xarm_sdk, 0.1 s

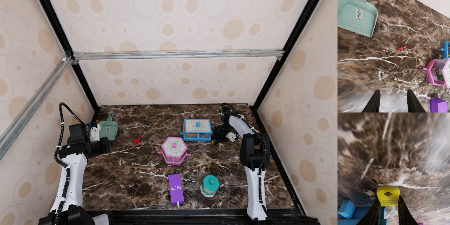R 469 -227 14, -1 26 -97, -100 -4 0, 25. L 320 343 198, 60 -21 -77, 14 -92 36, 36. Camera -109 38 907, 67 2 -74, 2 -100 -1
right.set_servo_cartesian([469.2, -226.7, 14.1, -179.9, 15.1, -87.7])
right.set_gripper_position(226)
left.set_servo_cartesian([320.2, 343.1, 198.0, 154.6, -31.7, 22.7])
left.set_gripper_position(327)

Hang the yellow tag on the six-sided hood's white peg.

right.set_servo_cartesian([470.6, -226.6, 18.9, -179.8, 15.1, -87.7])
right.set_gripper_position(167)
left.set_servo_cartesian([320.2, 343.1, 198.0, 154.5, -31.8, 22.7])
left.set_gripper_position(328)
